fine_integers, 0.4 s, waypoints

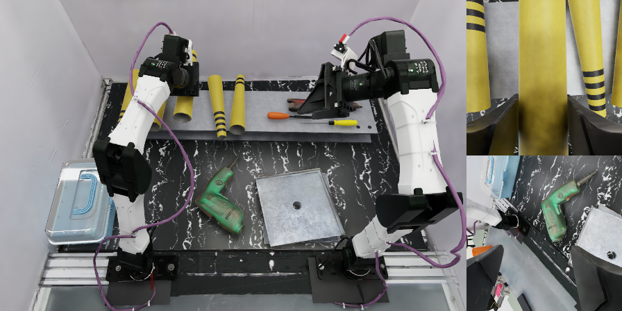R 296 -150 368, 29 78 -55, 36 -62 -69, 72. L 493 186 224, 67 -5 -74, -6 -100 2, 47. Camera -174 33 940, 51 1 -86, 0 -100 -1
29564,-14981,36763,-21878,-2549,-5435,7232,49268,18582,22361,28990,-711,11102,4702

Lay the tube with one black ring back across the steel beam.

29564,-14981,36763,-21878,-2549,-5435,7300,49900,20831,15847,30117,-230,8981,109
